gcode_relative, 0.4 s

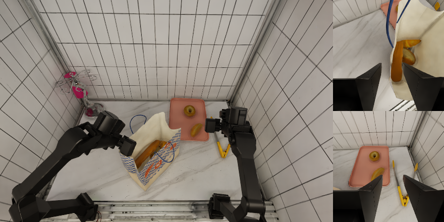R 328 -337 294, 78 -7 -63, -9 -100 1, 38. L 236 121 301, 51 -31 -80, -51 -86 2, 38. Camera -123 -58 915, 65 -1 -76, -1 -100 1

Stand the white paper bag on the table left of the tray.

T1 G91 G1 X-0.2 Y-0.1 Z-0.3 A0.0 B0.0 C0.0 S38.2
T2 G91 G1 X3.5 Y-3.2 Z-28.1 A0.0 B0.0 C0.0 S40.2
